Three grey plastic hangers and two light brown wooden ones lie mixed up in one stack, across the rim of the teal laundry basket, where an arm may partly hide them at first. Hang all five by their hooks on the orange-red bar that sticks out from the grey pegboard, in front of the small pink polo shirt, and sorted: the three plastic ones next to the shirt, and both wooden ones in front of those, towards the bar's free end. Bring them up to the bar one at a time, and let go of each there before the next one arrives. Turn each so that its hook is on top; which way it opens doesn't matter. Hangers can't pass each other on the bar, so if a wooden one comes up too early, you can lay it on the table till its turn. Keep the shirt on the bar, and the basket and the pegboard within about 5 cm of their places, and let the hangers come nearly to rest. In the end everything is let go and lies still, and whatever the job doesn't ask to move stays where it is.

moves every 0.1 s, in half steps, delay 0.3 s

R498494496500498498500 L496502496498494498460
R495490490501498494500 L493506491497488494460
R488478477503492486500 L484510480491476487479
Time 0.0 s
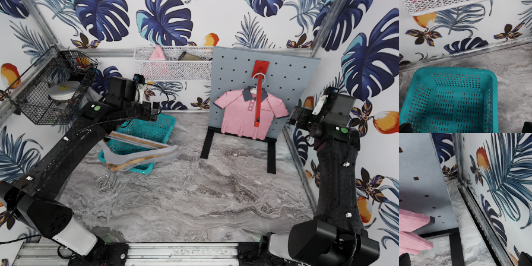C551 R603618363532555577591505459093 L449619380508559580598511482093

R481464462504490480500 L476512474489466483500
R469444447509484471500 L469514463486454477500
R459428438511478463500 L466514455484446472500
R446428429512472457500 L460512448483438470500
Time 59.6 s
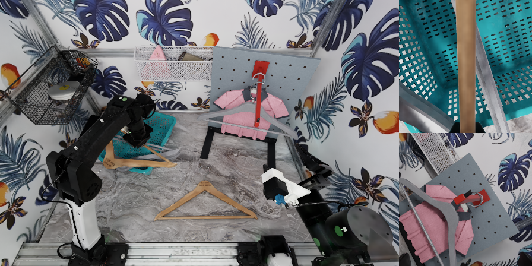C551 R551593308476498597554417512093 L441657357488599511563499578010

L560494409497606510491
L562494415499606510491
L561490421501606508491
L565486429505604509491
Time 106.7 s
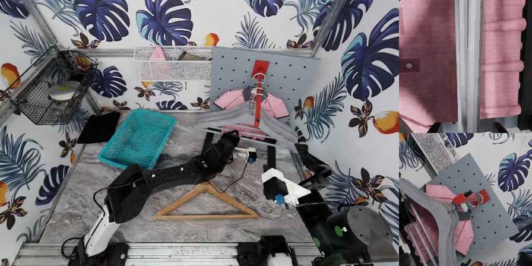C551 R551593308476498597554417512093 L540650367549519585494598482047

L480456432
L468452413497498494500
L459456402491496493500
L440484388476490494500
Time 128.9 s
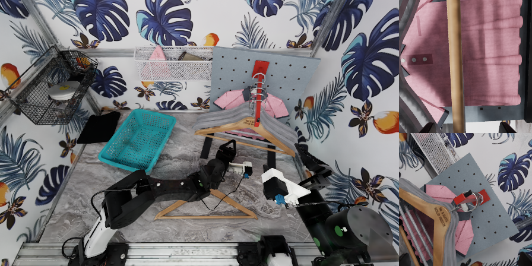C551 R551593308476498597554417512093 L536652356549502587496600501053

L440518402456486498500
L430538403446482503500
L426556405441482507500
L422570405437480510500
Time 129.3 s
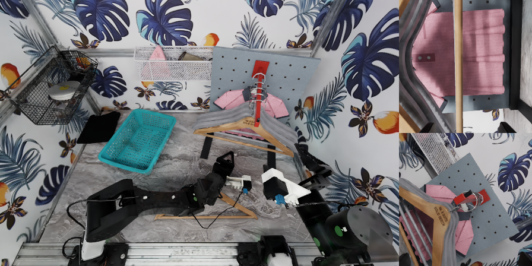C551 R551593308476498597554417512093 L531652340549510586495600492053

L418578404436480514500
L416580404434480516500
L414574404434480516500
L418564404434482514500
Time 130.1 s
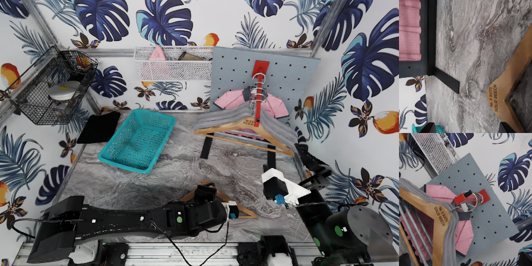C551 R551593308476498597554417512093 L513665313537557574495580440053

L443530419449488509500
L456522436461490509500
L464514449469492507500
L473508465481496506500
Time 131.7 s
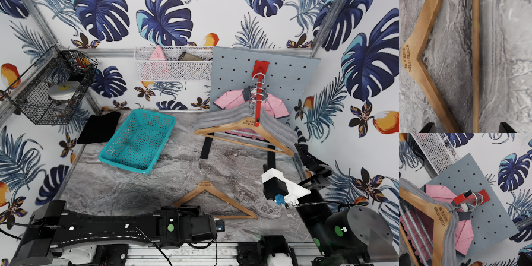C551 R551593308476498597554417512093 L497675291523588541500542409053

L504496502
hold
hold
L501510506494500499500
L501520510486500499500
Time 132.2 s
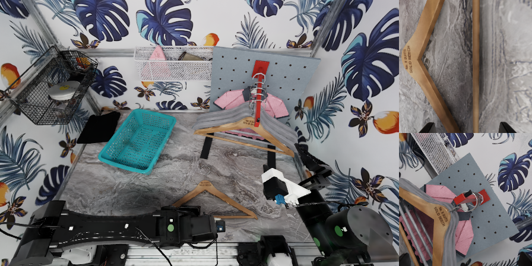C551 R551593308476498597554417512093 L498675291524588541500542409053

L503538514474502498500
L502556520464502499500
L502574518456504502500
L501592512449508504500
L502596504451510504500
L502588498454512502500
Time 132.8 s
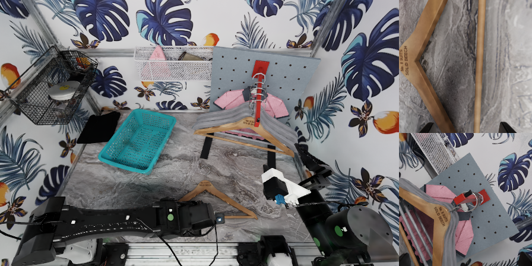C551 R551593308476498597554417512093 L498676295525591533504533406053

L503582490462512501500
L503582486470510499500
L499576484476510500500
L497572486480508500500
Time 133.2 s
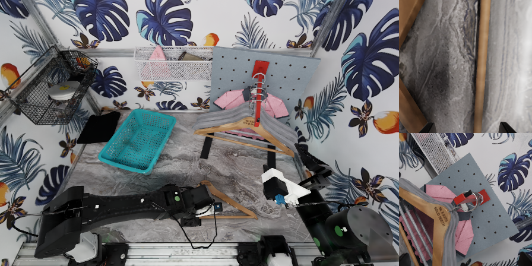C551 R551593308476498597554417512093 L498687299524596514505514401053

L497552490486508501500
L497538492488506501500
L495530490490506501500
L491528491492506503500
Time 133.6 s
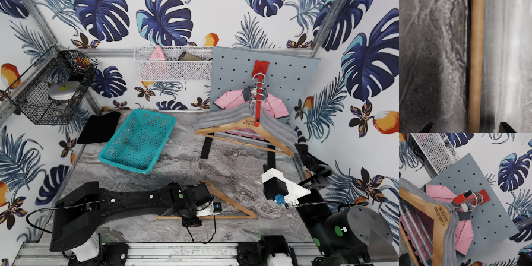C551 R551593308476498597554417512093 L499695298525597505504505400053

L489530491492504503500
L489530491491504505500
L489526493493504505500
L492516495496504504500
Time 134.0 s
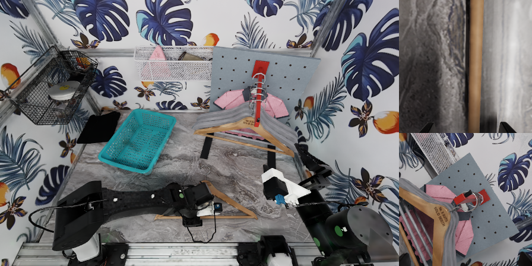C551 R551593308476498597554417512093 L500696298527596504503503400053

L496506496
L496506496
L494506495
L494506495
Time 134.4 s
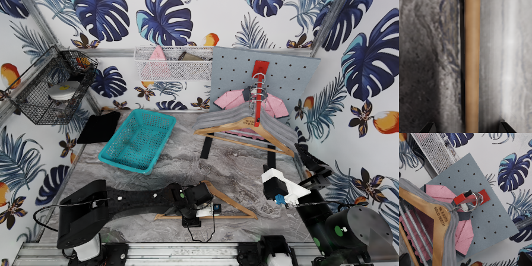C551 R551593308476498597554417512093 L499698298525597501501501400053

L494506497498500502460
L494506497500500502460
L494506497500498504465
L492506497500498504485
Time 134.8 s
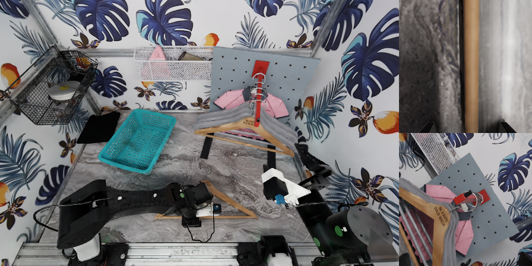C551 R551593308476498597554417512093 L499698298526597501501500400044

L492506497498498504491
L492506497498498504491
L492506497498498504491
L492486495504500502491
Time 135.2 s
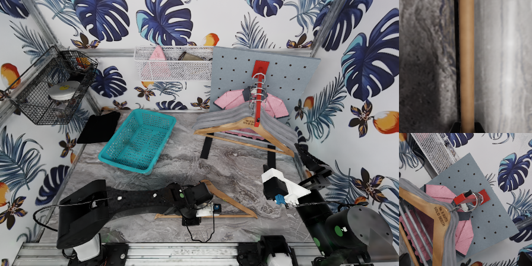C551 R551593308476498597554417512093 L499698298527596501500501400010

L494466497510502503491
L496442502520504500491
L497418506530504497491
L503404516545506492491
L511400529557508487491
L518398542566508482491
L524398548570510478491
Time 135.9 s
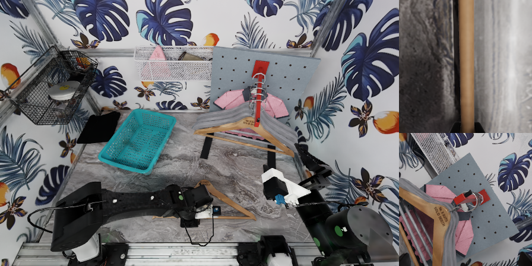C551 R551593308476498597554417512093 L497695296523597505498506400010

L529392553575510475491
L535384555577510471491
L541376558577508469491
L545372560577508467491
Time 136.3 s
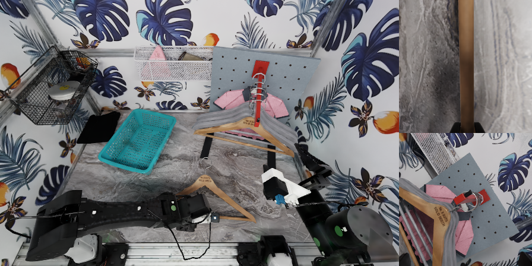C551 R551593308476498597554417512093 L495688298525593527490530405010

L547366562577508465491
L549362563577508465491
L553352563578508463491
L559344563578506461491
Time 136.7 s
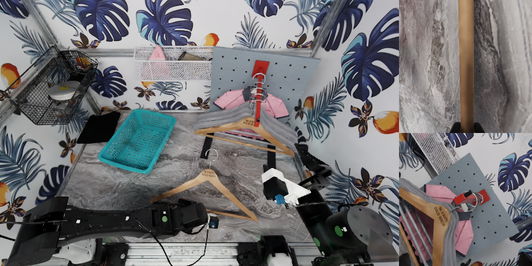C551 R551593308476498597554417512093 L496681302532580550483557419010

L562336566578506459491
L564330568578508457491
L566324572576508457491
L567324576576508457491
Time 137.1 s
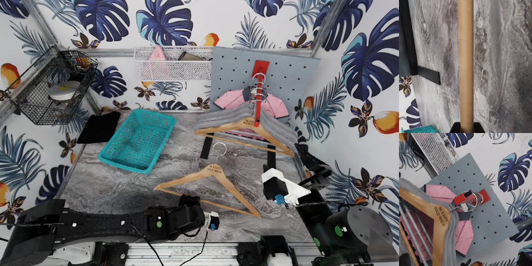C551 R551593308476498597554417512093 L500673309540561568479579442010

L579326577572504458491
L588328568570506458491
L616338549554504461491
L638336532540502457491
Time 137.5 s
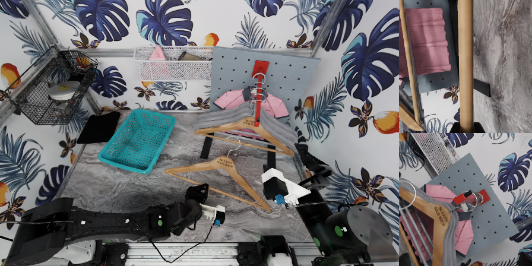C551 R551593308476498597554417512093 L509662318552535578480594471010

L635344518526500456491
L616364510518498461491
L582390501511498467491
L558408501508496473491
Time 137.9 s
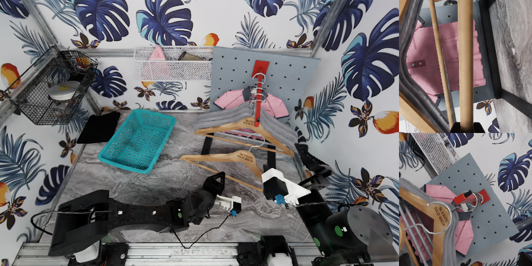C551 R551593308476498597554417512093 L526654326556517581481598493010

L528422502506494476491
L512424503504494476491
L504422500504496474491
L504418500504496472491
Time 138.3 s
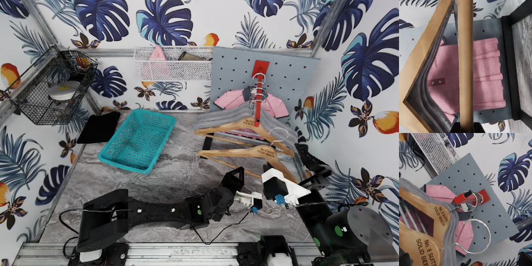C551 R551593308476498597554417512093 L540648327558511581486599497010

L506414501505496470491
L506414501505496470491
L504422500504496472491
L500438498504498476491
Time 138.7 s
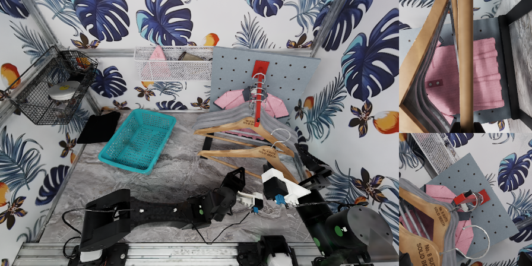C551 R551593308476498597554417512093 L541649327557512581484599496010

L496458500502498482491
L496468500501500488491
L496474500501500492491
L496478500
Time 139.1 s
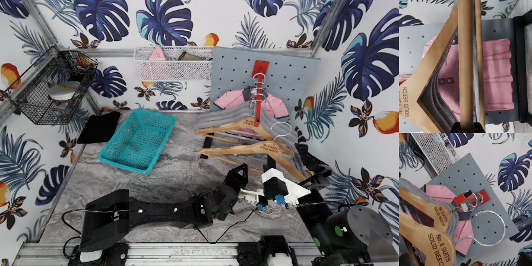C551 R551593308476498597554417512093 L542643327556506582492600498010

L498482500
L498490500
hold
L500506500
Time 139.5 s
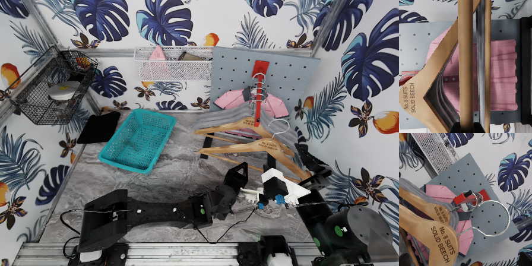C551 R551593308476498597554417512093 L542640327556503583496600498010

L500508500
L500508500
L500508500
L500506500
L500508500
L500506500
L500506500
L500506500
L500506500
L493506513500498502491
L488506527500494502491
L481506536500492502491
L476506546500490502491
L476500548502490500491
L480496544502492498491
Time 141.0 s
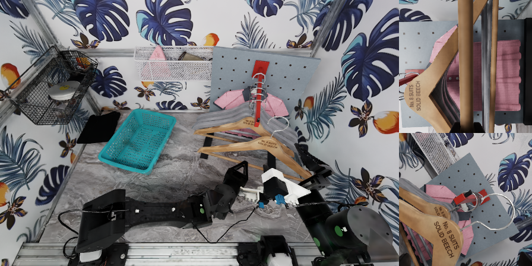C551 R551593308476498597554417512093 L541638327556502583498600499010

L490498545504496496491
L498502548506500497491
L507514559508500497491
L514530564508500499491
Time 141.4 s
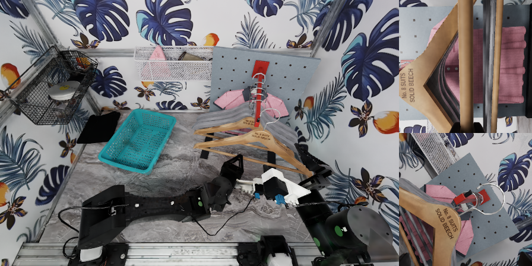C551 R551593308476498597554417512093 L538638334551502586498600499010

L519546562506500501491
L513552561
L506552551
L502548544502500498491
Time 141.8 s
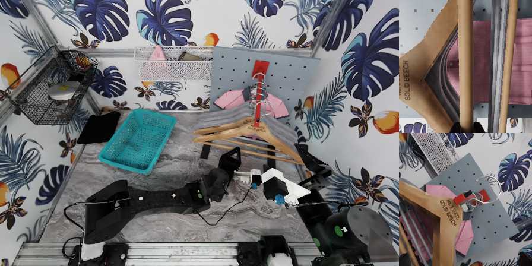C551 R551593308476498597554417512093 L537638342550499586500600501010

L499548534502498500491
L498552528500498502491
L503546516
L505538510
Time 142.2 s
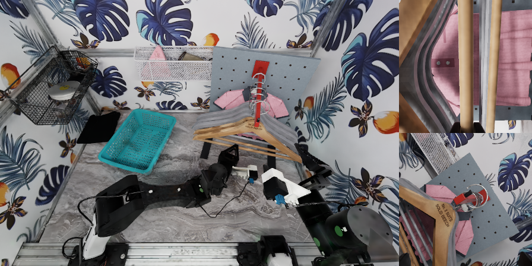C551 R551593308476498597554417512093 L537644349550499587499600502010

L505534509
L505534509
L505536509
L505536509
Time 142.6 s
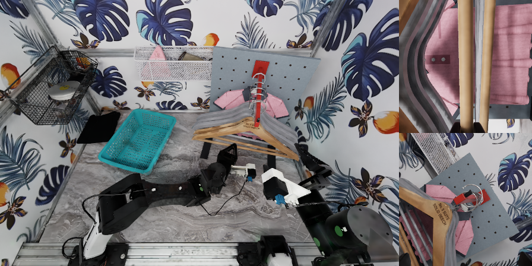C551 R551593308476498597554417512093 L536646351549498587500600502010

L503532506
L502520504
L500504502
hold
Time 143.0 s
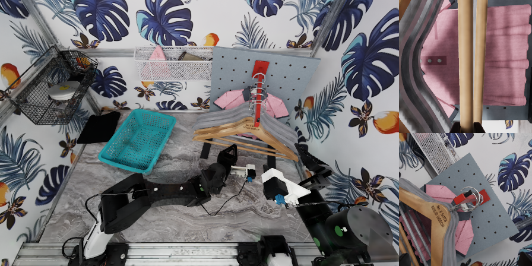C551 R551593308476498597554417512093 L537649352549499587499600502010

hold
hold
hold
hold
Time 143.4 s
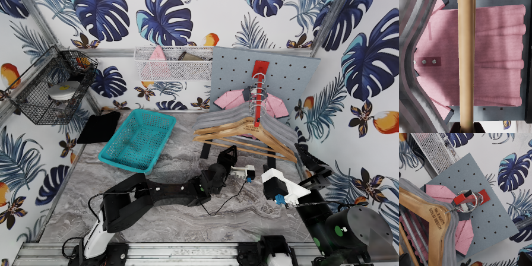C551 R551593308476498597554417512093 L537650352549499587499600502010

L500502500500500502524
L500502500500500502524
L500502500500500502518
L500506500
L500508500
L500508500
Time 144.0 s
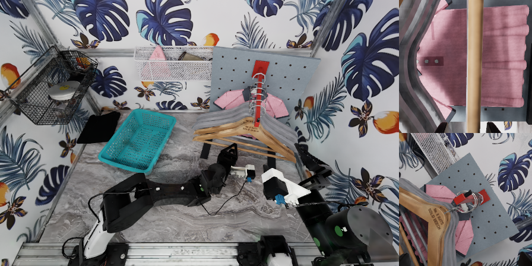C551 R551593308476498597554417512093 L537649352549498587500600502032

L497506490500500504521
L494506479500500504521
L493504471498500504512
L489496465
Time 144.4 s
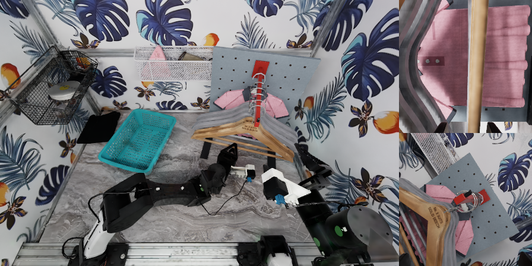C551 R551593308476498597554417512093 L537649352549498587500600503037

L488478451
L486468436
L479466424503498494500
L475468415503496494500
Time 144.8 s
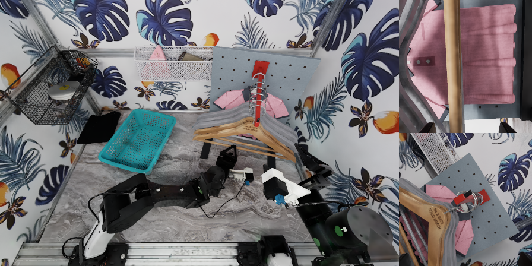C551 R551593308476498597554417512093 L536653350550501587496600501053

L476470430503496494500
L479470444503496492500
L481470470503494492500
L483474486503494492500
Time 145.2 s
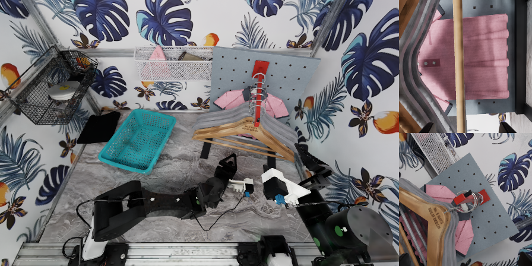C551 R551593308476498597554417512093 L534653339551502586495600501053

L486476495503494494500
L489478493503496494500
L491480491
L491480491
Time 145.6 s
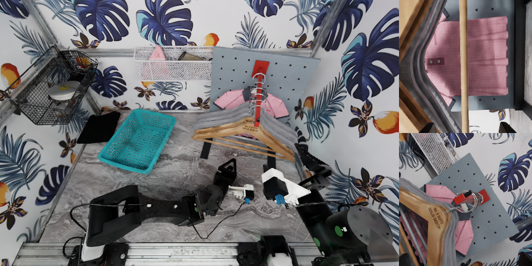C551 R551593308476498597554417512093 L533651334550501586496600501053

L493482491
L497484494
L498492496
hold
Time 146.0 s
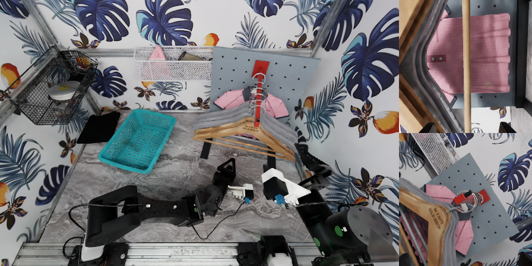C551 R551593308476498597554417512093 L532651334549500587496600502053

L500504500
L502504500
L502504500
hold
